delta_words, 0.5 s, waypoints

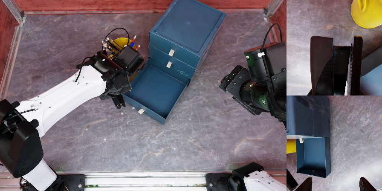R 237 546 252, -4 86 50, 78 34 -52, 60. L -109 709 328, -14 94 31, 93 2 37, 44. Camera 822, -1 92 39, 100 1 0

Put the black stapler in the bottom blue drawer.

R right 0 close 1 L right 133 away 27 tipaway 2 cw 4 tipleft 1 close 24
